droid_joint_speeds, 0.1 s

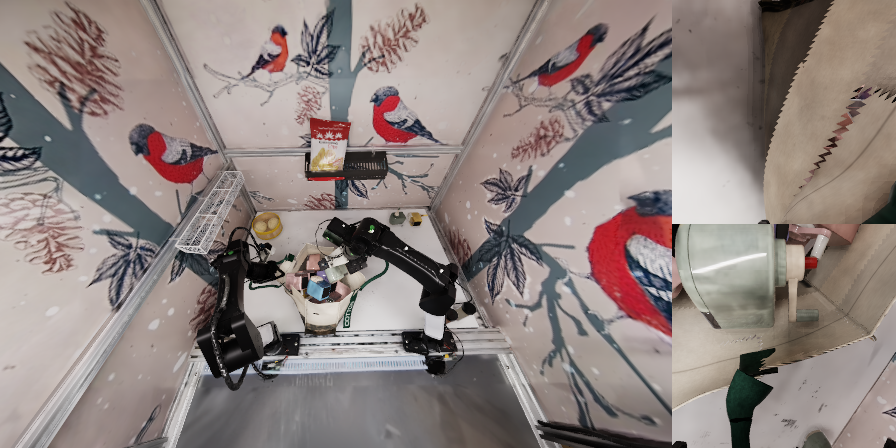R joints 61 111 128 -91 18 -58, 242 11 280, 39 8 -92, 82 42 39, 86. L joints 21 70 58 -73 37 18, 220 280 174, 25 -53 -81, -5 -84 54, 10. Camera -120 59 884, 65 -1 -76, -2 -100 0

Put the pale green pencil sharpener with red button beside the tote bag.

[0.09, 0.07, 0.10, -0.09, 0.03, -0.03, 0.06, 0.00, 0.00, 0.00, 0.00, 0.00, 0.00, 0.95]
